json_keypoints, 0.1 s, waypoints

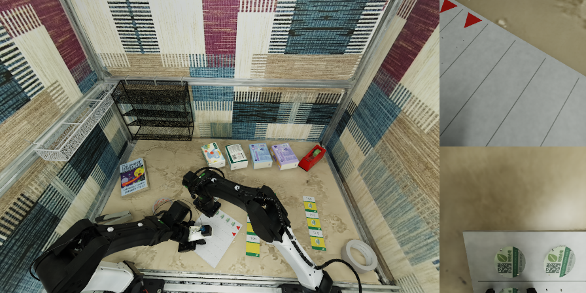R 279 69 15, -1 -1 -100, -56 -83 1, 23. L 159 83 16, 0 -66 -75, -100 0 -1, 0. Camera -102 -1 834, 69 3 -72, 3 -100 -1
{"right": {"points": [280.3, 69.8, 135.4, 290.6, 86.5, 15.1, 266.8, 51.2, 15.7]}, "left": {"points": [158.5, 161.6, 106.1, 149.0, 82.5, 15.7, 169.0, 82.5, 15.9]}}

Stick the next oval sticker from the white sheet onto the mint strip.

{"right": {"points": [276.8, 70.9, 131.1, 287.9, 88.1, 10.9, 263.9, 52.4, 11.2]}, "left": {"points": [156.3, 164.4, 103.0, 146.0, 87.7, 10.7, 166.0, 87.8, 10.5]}}
